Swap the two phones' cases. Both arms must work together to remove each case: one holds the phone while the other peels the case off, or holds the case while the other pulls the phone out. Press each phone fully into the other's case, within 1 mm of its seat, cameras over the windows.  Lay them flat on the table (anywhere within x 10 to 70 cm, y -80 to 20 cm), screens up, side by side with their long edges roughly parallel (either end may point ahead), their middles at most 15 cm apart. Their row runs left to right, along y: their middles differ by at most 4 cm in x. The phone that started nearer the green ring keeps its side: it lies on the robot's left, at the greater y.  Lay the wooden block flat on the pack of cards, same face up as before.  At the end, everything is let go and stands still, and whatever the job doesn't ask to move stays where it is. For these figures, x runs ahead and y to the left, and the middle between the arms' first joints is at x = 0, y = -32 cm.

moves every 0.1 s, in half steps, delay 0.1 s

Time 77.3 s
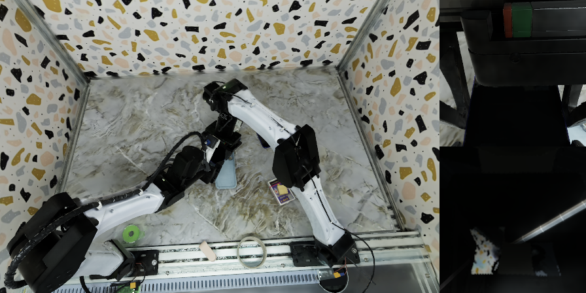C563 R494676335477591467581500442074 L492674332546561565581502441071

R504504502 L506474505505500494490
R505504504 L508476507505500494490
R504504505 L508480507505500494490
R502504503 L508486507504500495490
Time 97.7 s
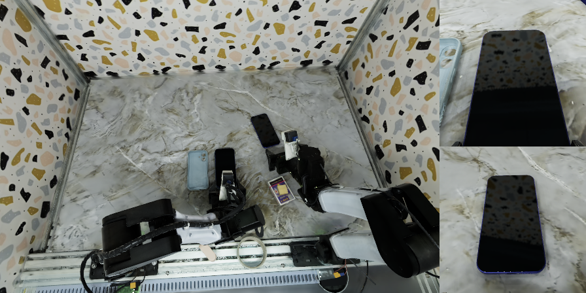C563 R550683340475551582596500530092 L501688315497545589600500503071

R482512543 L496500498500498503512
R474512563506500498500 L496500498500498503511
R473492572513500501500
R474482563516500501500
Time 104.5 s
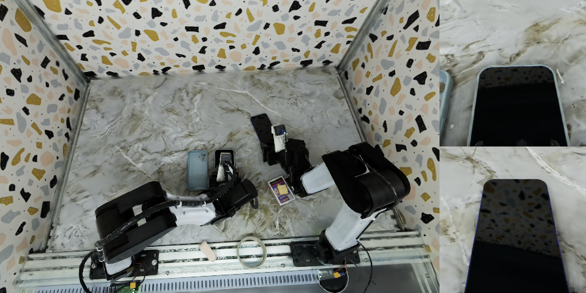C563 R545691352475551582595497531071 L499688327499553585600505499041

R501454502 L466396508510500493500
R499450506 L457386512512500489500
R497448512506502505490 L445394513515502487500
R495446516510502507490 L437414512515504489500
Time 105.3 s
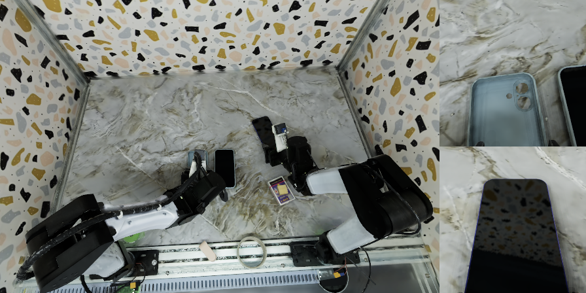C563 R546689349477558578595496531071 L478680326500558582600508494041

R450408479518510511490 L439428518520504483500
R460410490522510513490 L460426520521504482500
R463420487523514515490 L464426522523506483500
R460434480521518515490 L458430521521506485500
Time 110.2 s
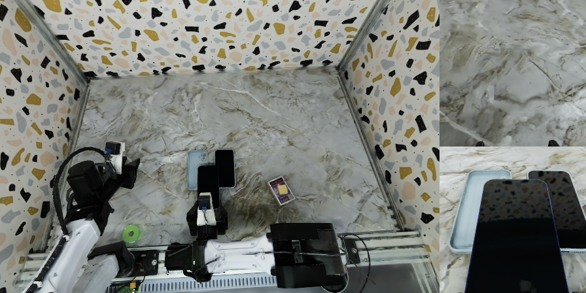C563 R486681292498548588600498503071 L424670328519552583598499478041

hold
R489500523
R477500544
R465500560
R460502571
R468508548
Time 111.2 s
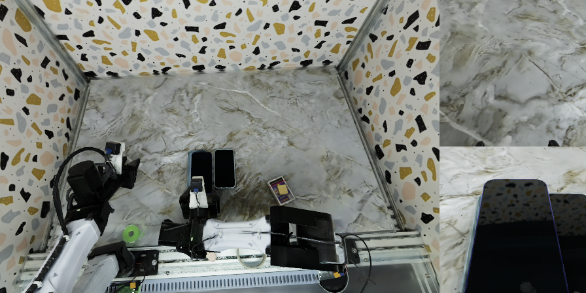C563 R480680305498547588600497503071 L424670328519552583598500478041

R477524527
R480532517496496498490
R482538513494496499490
R482538513494496499490
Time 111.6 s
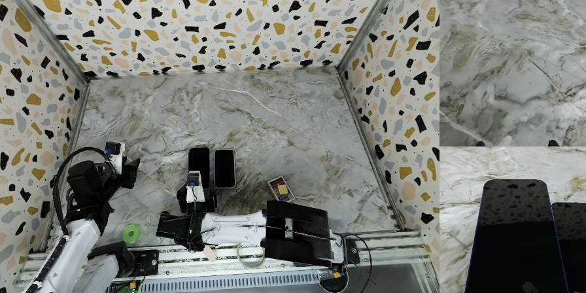C563 R478681308499546589600497503071 L424670328519552583598500478041

R484534512496496501490
R486534508494496502490
R489536505494498502490
R492536503493498500490
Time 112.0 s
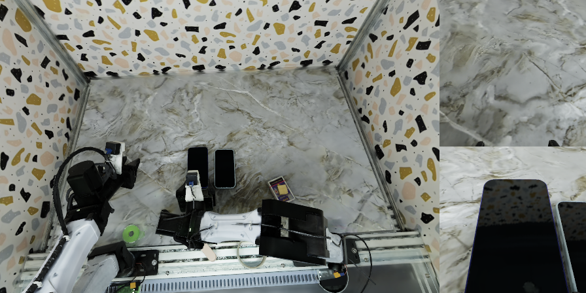C563 R477682310498545589600498504071 L424670328519552583598500478041

R495534504493498498490
R495530504494498499490
R495526504493498500490
R495526504493498500490
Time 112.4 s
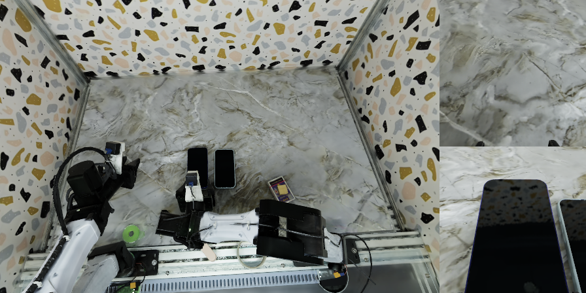C563 R477683310498545589600497504071 L424670328519552583598500478041

R497526502494498499490
R498524501494498499490
R499518498
R499510498
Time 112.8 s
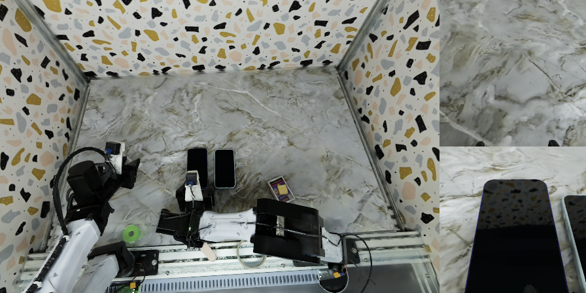C563 R476686310497547588600498505071 L424670328519552583598500478041

R502506499
R504504499
R504504499
R504502499
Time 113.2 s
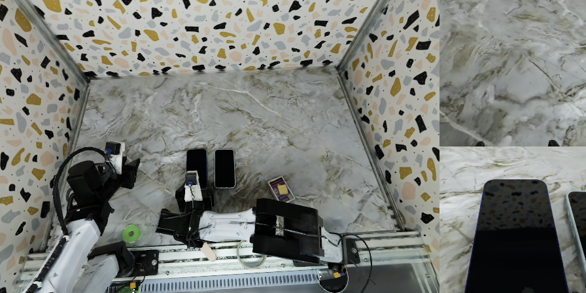C563 R476686310497548588600498505071 L424670328519552583598500478041

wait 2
R504500502
R504500505
R504502505
R501502504
R498504501
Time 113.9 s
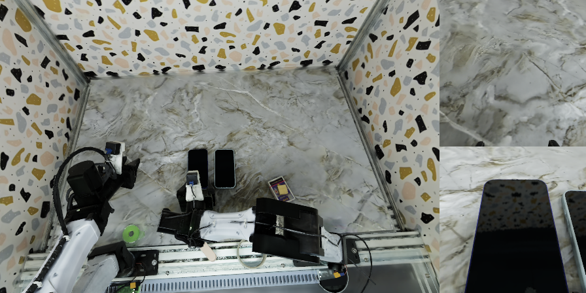C563 R477687311498548588600497504071 L424670328519552583598500478041

R497506500
R497508500
R497510500
R497510500
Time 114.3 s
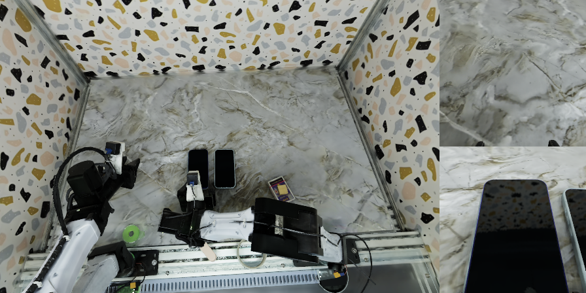C563 R477688311498548588600497504071 L424670328519552583598500478041

R496508501
R497506500
hold
hold
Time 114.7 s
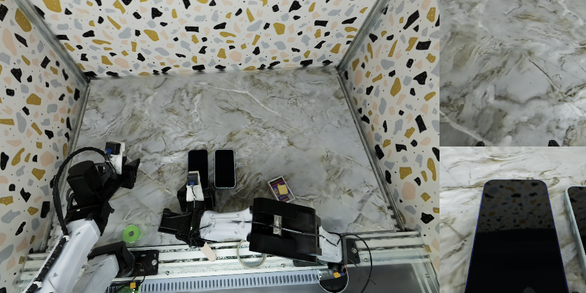C563 R477689311497548588600497505071 L424670328519552583598500478041

hold
hold
hold
R500502500499500498514
R500502500499500498513
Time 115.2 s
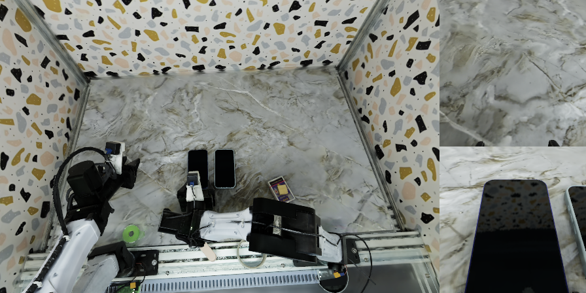C563 R477689311497548588600498504071 L424670328519552583598500478041

R500502500499500498511
hold
hold
hold
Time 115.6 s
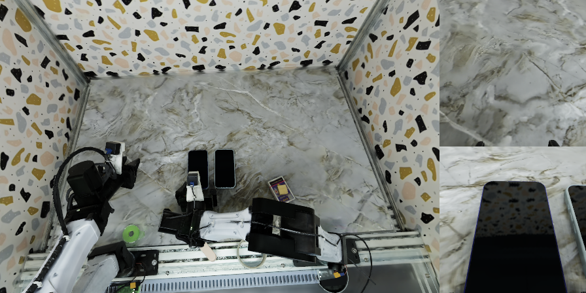C563 R477689311497548588600497504083 L424670328519552583598500478041

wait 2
R500490500
R499482498
R497468500
R494454499
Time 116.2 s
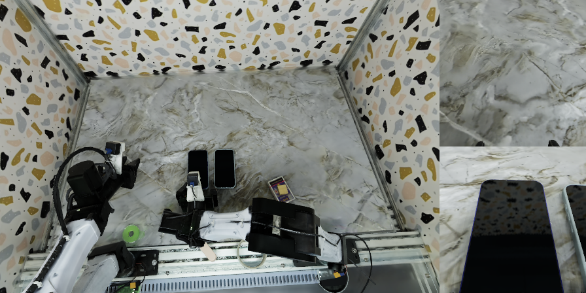C563 R478689311499548588600495504083 L424670328519552583598500478041

R494456499
R494458499500500507500
R494462499501500509500
R492466499501500509500
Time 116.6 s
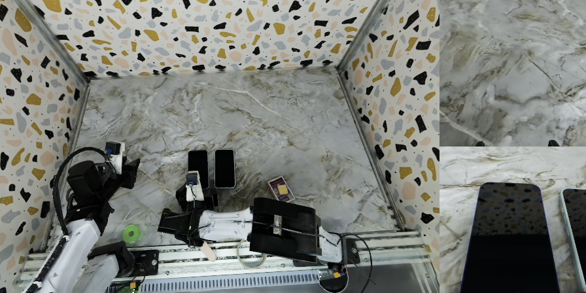C563 R478688311500548588600493504083 L424670328519552583598500478041

R490466500501500509500
R490466500501500509500
R490468500501500509500
R493478500500500507500
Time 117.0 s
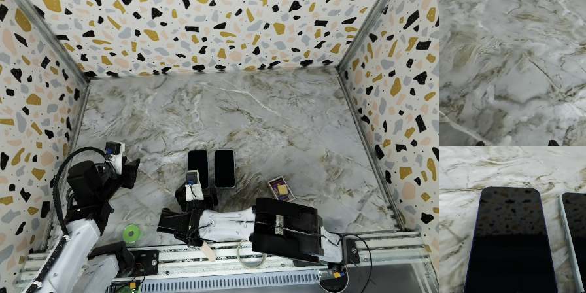C563 R477685311498548588600495504083 L424670328519552583598500478041

R497492500
hold
R502506499
R502504499
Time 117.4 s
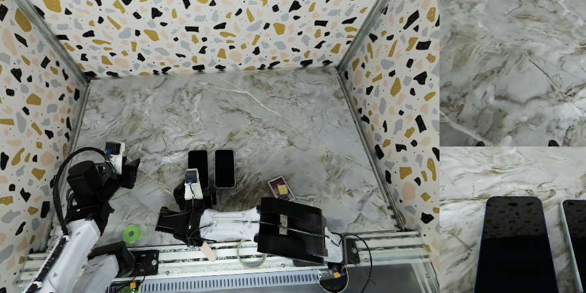C563 R477683311498548588600497504083 L424670328519552583598500478041

R502504499
R502504499
R502504499
R502504499
R502504499
R502504499
R500504500
R499504523499498498460
R499504546497498500460
R498506566497498500477
R498508566
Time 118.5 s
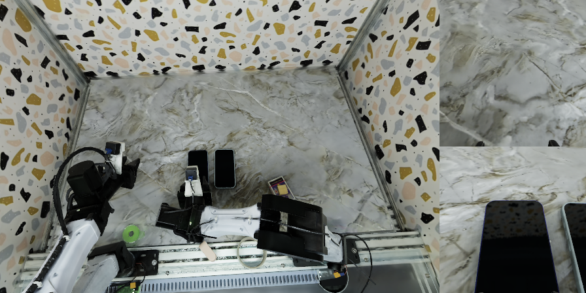C563 R477683316498549587600498503042 L424670328519552583598500478041

R494510549
R490522527498494497500
R491534514498494497500
R494540509498494497500
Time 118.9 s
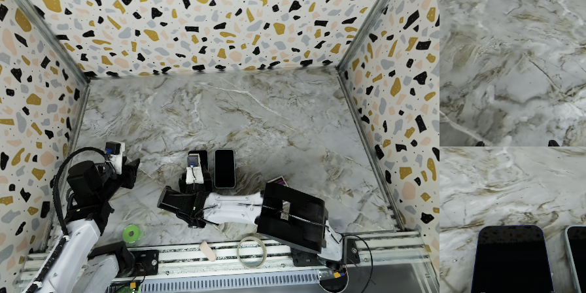C563 R476683322497549587600499504041 L424670328519552583598500478041

R498544507496496495500
R501548504498498494500
R502546503498498494500
R502546503
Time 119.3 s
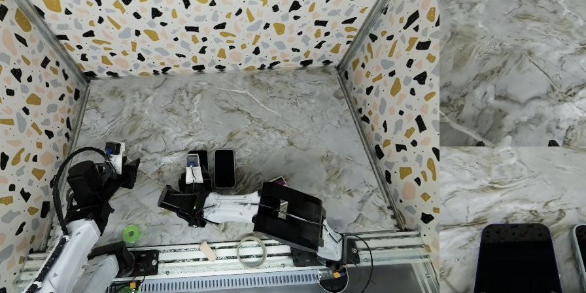C563 R476685323497549587600499504041 L424670328519552583598500478041

R502544503
R502546503
R504542502
R506536501498498494500
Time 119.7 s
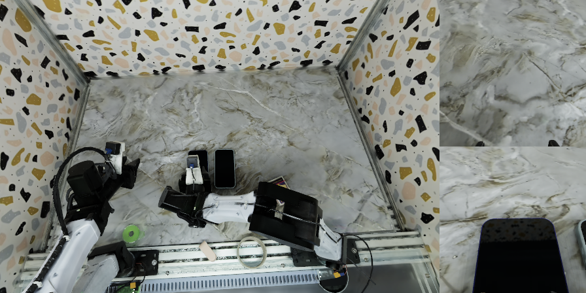C563 R476688323496549587600500504041 L424670328519552583598500478040

R506532501498498494500
R506532501498498494500
R506532501498498494500
R507532500497498492500
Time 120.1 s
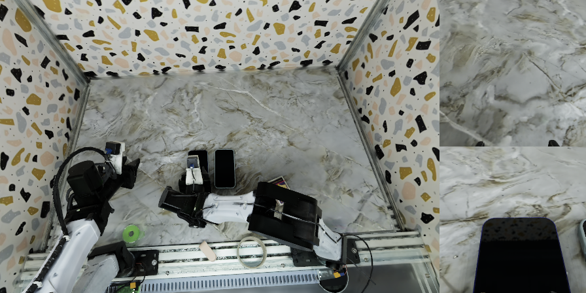C563 R475688323496548587600500505041 L424670328519552583598500478040

R507532500497500492500
R509530499497500492500
R509530499494498492500
R509526496494498492500
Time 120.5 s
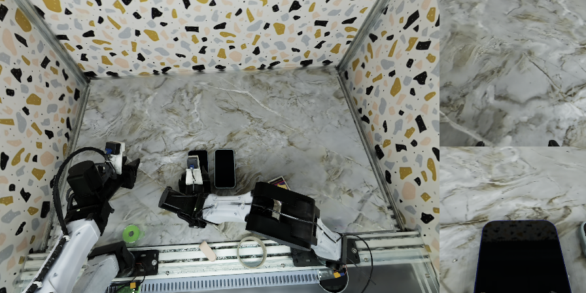C563 R475689324497546589600500504041 L424670328519552583598500478040

R508524494492498493500
R508516497494498495500
R509518496494498495500
R506516495494498495500
R506516495494498495500
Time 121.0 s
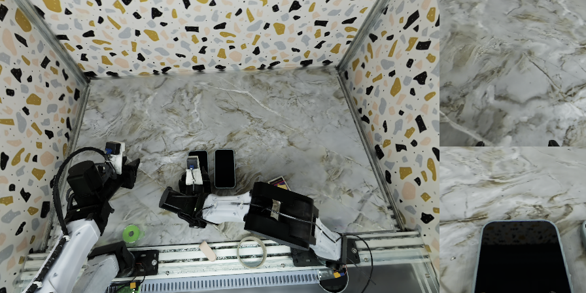C563 R475689324496546588600500504041 L424670328519552583598500478040

R506516495494498495500
R506516495494498495500
R506516495494498495500
R506516495494498495500
R506516495494498495500
R506516495494498495500
R505498496494498495500
R503480498494498495500
R503470498494498495500
R503460498495498496500
R503450498
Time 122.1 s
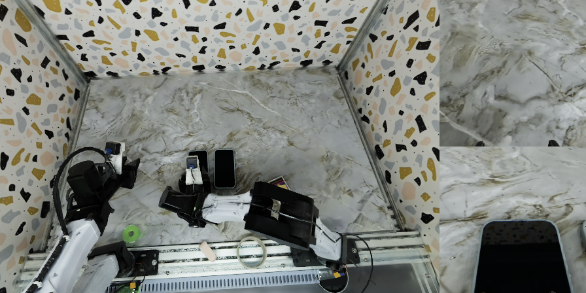C563 R475689324497548587600498505041 L424670328519552583598500478040

R502440499
R499412488
R496384481
R494386455506502508500
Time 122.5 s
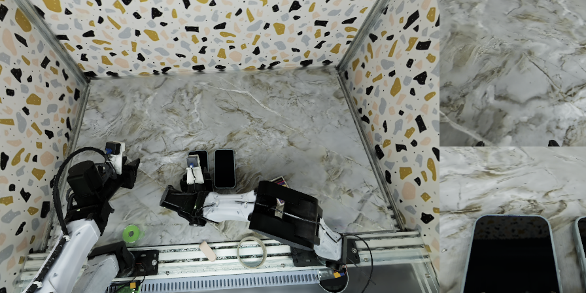C563 R479688322500554584599490506041 L424670328519552583598500478040

R488390437511504515500
R483402423514504519500
R486410443515504521500
R490412460518508524500
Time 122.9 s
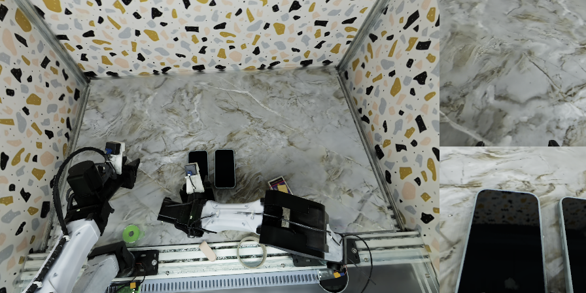C563 R479686310500557582599486510041 L424670328519552583598500478040

R489408471519508526500
R488408474520508525500
R484410475520506525500
R479410478522506526500
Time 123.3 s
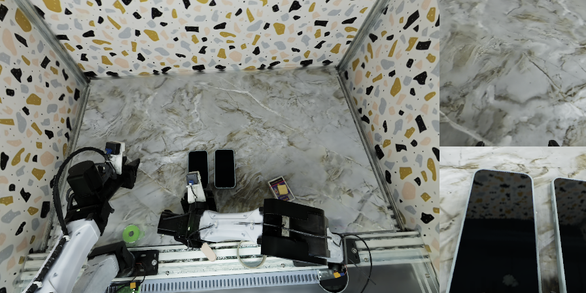C563 R481686305502557582599486507041 L424670328519552583598500478040

R478410484520506527500
R476410488520504527500
R475412489520504525500
R475412489520502525500
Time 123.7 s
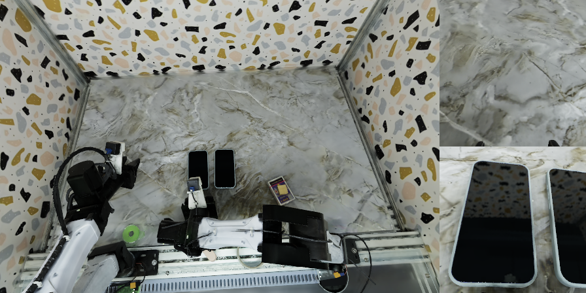C563 R481686302502557582599487506041 L424670328519552583598500478040

R473412490520502525500
R475416496520502525500
R474416502520502525500
R474416504519502526500
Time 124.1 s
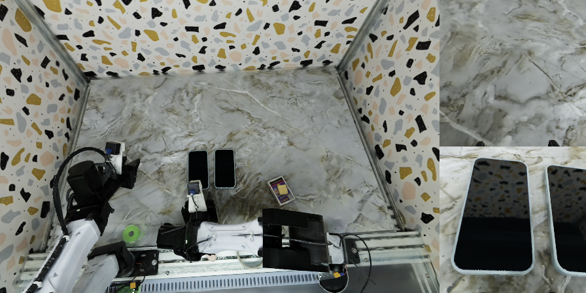C563 R482686300502557582599488506041 L424670328519552583598500478040

R472416506519502523500
R472416506519502523500
R471416504519502523500
R475424503517500523500
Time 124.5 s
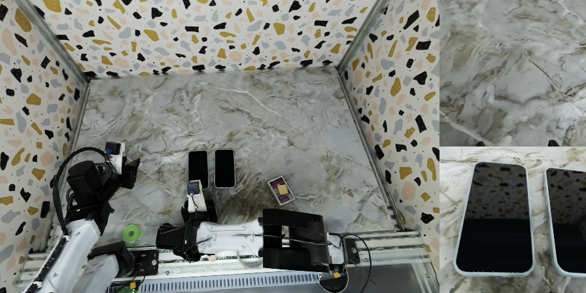C563 R480683300501555584599491505041 L424670328519552583598500478040

R485440503515500517500
R494466505509500509500
R496492505505502504500
R497504502
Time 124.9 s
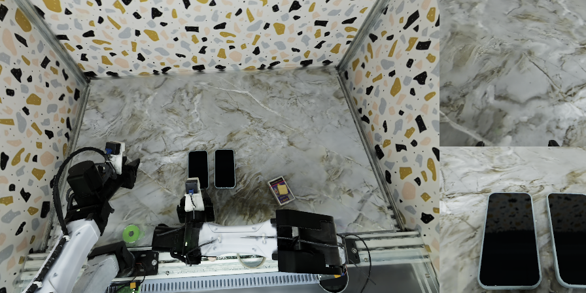C563 R478674300497549587600497504041 L424670328519552583598500478040

R498506501
R500508500
R500510500
R500510500
R500510500
R500510500
R500510500
R500508500
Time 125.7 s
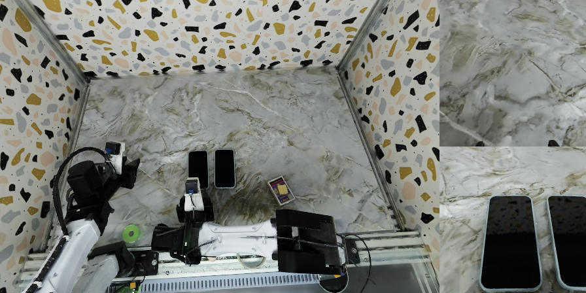C563 R478674300498549587600498504041 L424670328519552583598500478040

R500506500
hold
hold
hold
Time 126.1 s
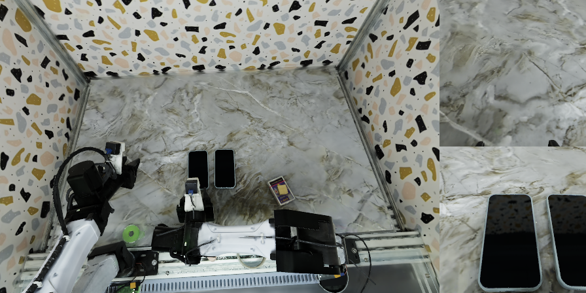C563 R478675300498549587600497504041 L424670328519552583598500478040

hold
hold
hold
hold
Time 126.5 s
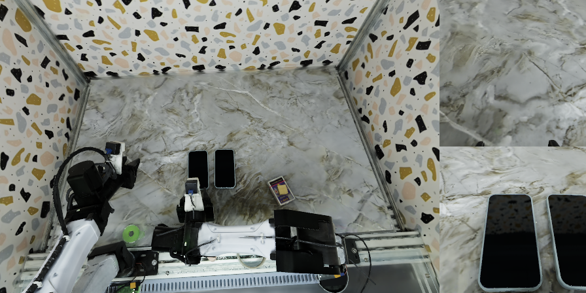C563 R478675300498549587600497504041 L424670328519552583598500478040

hold
hold
hold
hold
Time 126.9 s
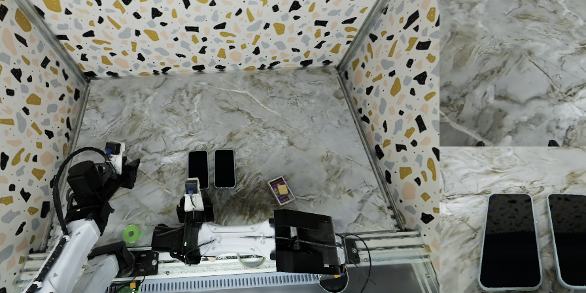C563 R478675300498549587600497504041 L424670328519552583598500478040

hold
hold
hold
hold
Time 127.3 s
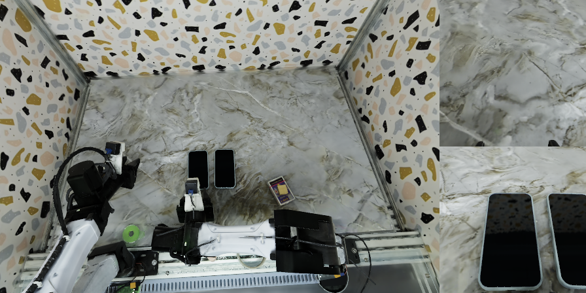C563 R478675300498549587600497504041 L424670328519552583598500478040

done
